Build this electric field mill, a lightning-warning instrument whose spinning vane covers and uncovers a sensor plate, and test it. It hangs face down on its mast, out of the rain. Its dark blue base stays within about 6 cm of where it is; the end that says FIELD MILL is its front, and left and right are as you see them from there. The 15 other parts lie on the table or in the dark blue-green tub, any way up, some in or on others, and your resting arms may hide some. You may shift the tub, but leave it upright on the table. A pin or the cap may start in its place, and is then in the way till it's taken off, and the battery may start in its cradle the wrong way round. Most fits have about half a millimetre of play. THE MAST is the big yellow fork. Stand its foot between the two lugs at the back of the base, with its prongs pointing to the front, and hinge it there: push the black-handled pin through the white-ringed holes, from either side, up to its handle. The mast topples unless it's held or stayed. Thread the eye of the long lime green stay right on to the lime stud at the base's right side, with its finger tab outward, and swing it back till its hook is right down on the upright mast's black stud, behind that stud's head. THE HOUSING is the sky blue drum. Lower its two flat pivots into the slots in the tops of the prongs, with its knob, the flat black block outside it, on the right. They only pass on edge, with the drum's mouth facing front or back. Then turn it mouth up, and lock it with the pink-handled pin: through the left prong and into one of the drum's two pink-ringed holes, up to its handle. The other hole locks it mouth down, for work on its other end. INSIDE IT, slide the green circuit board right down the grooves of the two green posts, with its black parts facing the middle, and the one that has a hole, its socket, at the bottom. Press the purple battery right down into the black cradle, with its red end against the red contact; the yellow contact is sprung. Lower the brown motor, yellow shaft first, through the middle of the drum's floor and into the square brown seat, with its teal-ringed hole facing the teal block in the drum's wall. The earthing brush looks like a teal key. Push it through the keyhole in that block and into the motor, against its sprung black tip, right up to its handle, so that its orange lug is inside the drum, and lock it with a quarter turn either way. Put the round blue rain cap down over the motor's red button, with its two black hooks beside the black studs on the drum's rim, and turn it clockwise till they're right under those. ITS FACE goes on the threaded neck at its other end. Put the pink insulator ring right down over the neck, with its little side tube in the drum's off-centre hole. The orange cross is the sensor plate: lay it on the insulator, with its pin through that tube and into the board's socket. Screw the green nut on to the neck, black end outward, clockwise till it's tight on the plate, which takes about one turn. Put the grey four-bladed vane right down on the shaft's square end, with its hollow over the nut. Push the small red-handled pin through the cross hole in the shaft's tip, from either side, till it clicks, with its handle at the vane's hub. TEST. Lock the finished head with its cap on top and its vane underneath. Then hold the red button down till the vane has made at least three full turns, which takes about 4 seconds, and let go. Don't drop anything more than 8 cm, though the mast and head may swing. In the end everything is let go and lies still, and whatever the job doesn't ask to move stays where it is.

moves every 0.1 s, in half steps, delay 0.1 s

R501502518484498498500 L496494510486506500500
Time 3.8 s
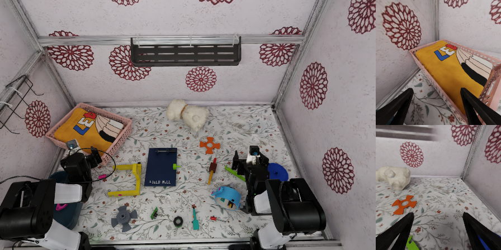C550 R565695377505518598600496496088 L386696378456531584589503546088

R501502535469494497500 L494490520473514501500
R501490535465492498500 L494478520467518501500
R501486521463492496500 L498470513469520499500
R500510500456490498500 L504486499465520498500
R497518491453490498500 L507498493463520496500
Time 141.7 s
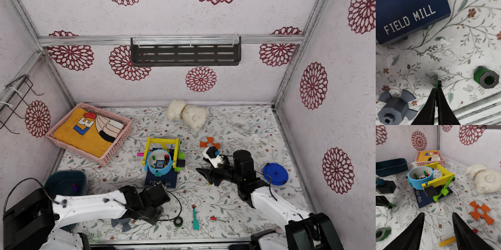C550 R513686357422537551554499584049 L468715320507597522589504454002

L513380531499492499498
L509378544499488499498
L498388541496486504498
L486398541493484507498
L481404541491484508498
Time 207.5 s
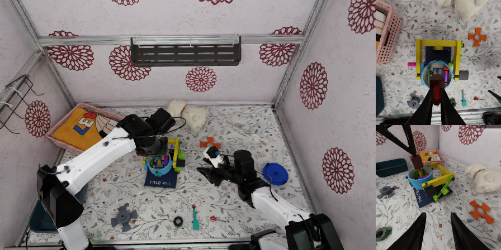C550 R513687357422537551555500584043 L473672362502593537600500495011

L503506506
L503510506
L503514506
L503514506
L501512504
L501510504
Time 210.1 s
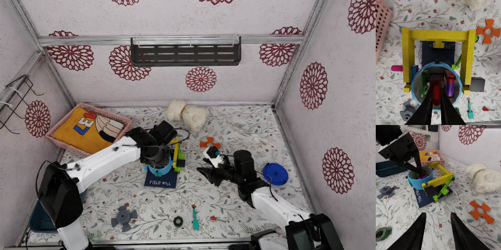C550 R513687357422537551555500584043 L473687363501593536600501495011

L496488498504502496490
L497488500
L497488500
L497488500
L497488500
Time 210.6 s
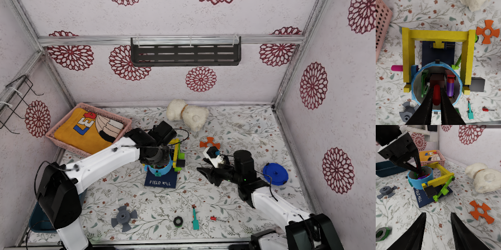C550 R513687357422537551555500584043 L473687363502593537600500495011

L497488500
L500494500
hold
hold
hold
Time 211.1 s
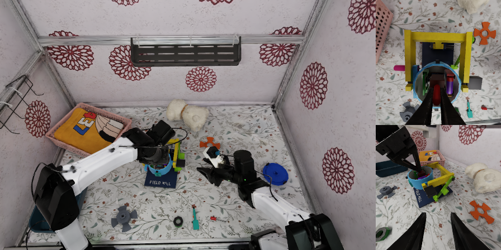C550 R513687357422537551555500584043 L473686363503592538600499495011

L501502499501500499490
L503504497504500499490
L503506497
L504506499
L503504500
L501504501
L501506501
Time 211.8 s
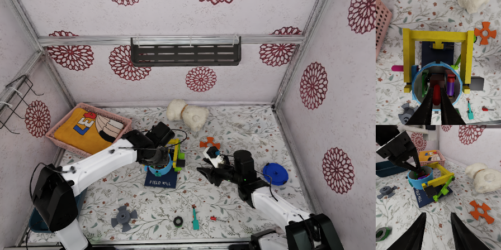C550 R513687357422537551555500584043 L473687363504592539600498495011

L501506501
L503506500
hold
hold
hold
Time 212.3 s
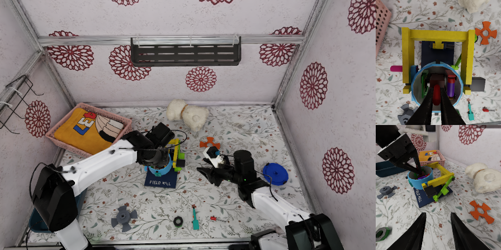C550 R513687357422537551555500584043 L473688363504592539600498495011

L501502501
L499500501
L501500501500500500515
L501500501500500500515
L499500501500500500513
hold
L497502497
L499502496
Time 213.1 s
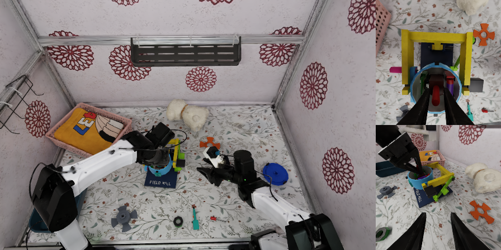C550 R513687357422537551555500584043 L473687363505592540600497495025

L497502497
L497502497
L497502497
hold
hold
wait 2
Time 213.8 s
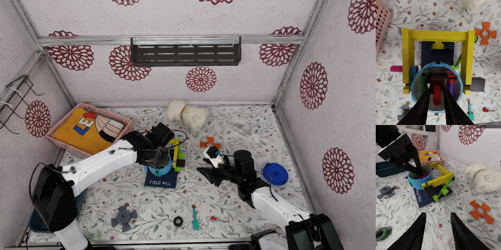C550 R513687357422537551555500584043 L473688363504592539600498495025

hold
R524482508490508496500 L499480496
R548464515480516491500 L497462491499500501500
R572430509473524487500 L512432483496498498527
R589410498471528487500 L525412474493496496527
R583424471468524487500 L546442459483494494515
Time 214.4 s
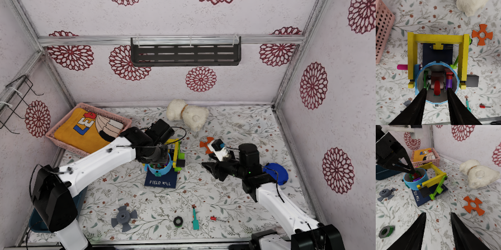C550 R522675360429543555563504577043 L474677363505591540600496495051

R573452452463520488500 L558494445475492497500
R556474443465516489500 L559540438466492499500
R545476449472514491500 L559562432463492502500
R536468457482512493500 L559556435466490499500
R533464465489510494500 L561548439472488497500
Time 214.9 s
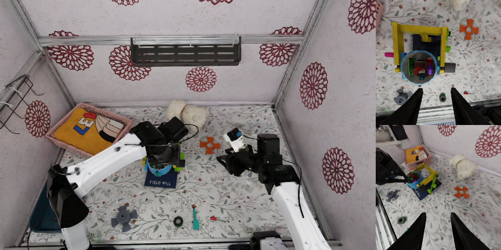C550 R532665353438555556572512568043 L486677353507595529600494497052

R525474476493508496500 L559552438472486497500
R514486486497504497500 L558556436473486498500
R507494493 L554558437473486501500
R506492497 L554558435473488501500
R507490499 L554560435476488501500
